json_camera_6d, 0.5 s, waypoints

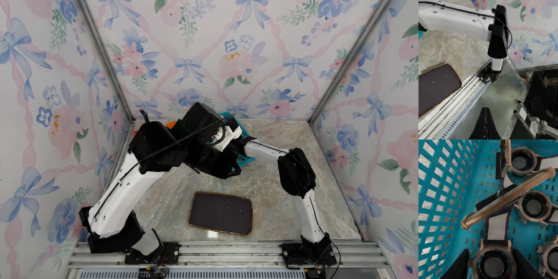R 58 75 1014, -39 22 89, 75 -49 45, 50. L 73 82 501, 74 37 57, 59 7 -80, 0. Camera 871, 2 -63 -77
{"right": {"position": [0.058, 0.075, 1.014], "rotation": [-0.534, -0.845, -0.026, 0.749, -0.487, 0.449], "gripper": 0.050}, "left": {"position": [0.073, 0.082, 0.501], "rotation": [0.334, -0.928, 0.167, 0.590, 0.067, -0.805], "gripper": 0.000}}

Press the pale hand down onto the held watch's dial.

{"right": {"position": [0.069, 0.099, 1.033], "rotation": [-0.551, -0.834, 0.031, 0.761, -0.487, 0.428], "gripper": 0.045}, "left": {"position": [0.073, 0.082, 0.501], "rotation": [0.334, -0.928, 0.167, 0.590, 0.067, -0.805], "gripper": 0.000}}
